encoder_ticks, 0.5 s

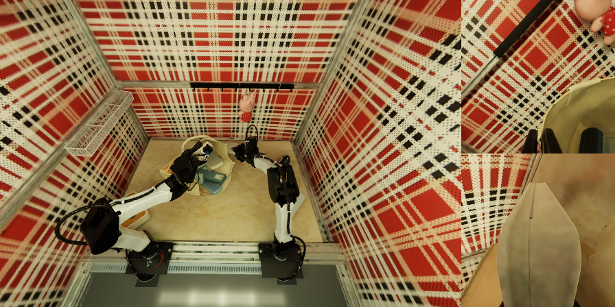R joints 16 120 84 1 -23 75, 536 -89 127, 62 57 -53, -40 -35 -85, 29. L joints -40 83 53 35 -33 48, 397 86 338, 99 -14 7, -5 -71 -71, 5. Camera -121 -65 895, 64 0 -77, 1 -100 1
2230,3408,3003,2059,1786,2904,29,1588,2989,2652,2449,1668,2598,5

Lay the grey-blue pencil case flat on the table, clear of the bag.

2244,3472,3036,2117,1797,2924,42,1583,2991,2647,2441,1679,2593,0
